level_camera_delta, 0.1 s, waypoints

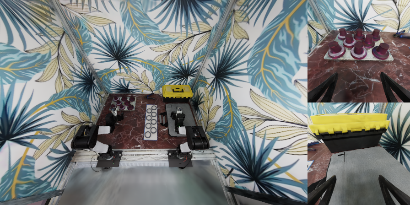R 268 794 488, 19 36 91, 98 1 -21, 93. L -368 812 484, -1 42 91, 100 -3 3, 93. Camera 888, 1 79 62, 100 -2 0

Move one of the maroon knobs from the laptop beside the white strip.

R485506483484495499500 L504503501485499500500
